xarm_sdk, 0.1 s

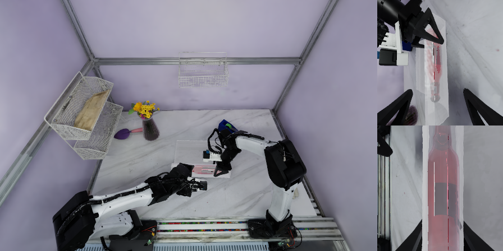R 258 -80 50, -28 46 -84, 95 -1 -32, 51. L 202 47 111, 53 -51 -68, -76 6 -64, 93. Camera -128 65 882, 64 -1 -77, -1 -100 0
right.set_servo_cartesian([258.5, -80.1, 49.6, -159.4, -25.7, 80.1])
right.set_gripper_position(464)
left.set_servo_cartesian([202.4, 47.5, 110.9, -136.5, -20.6, -113.2])
left.set_gripper_position(844)

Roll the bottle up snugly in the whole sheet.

right.set_servo_cartesian([235.8, -79.3, 68.5, -139.0, -22.6, 71.6])
right.set_gripper_position(91)
left.set_servo_cartesian([223.1, 35.2, 124.7, -117.3, -17.0, -113.8])
left.set_gripper_position(847)
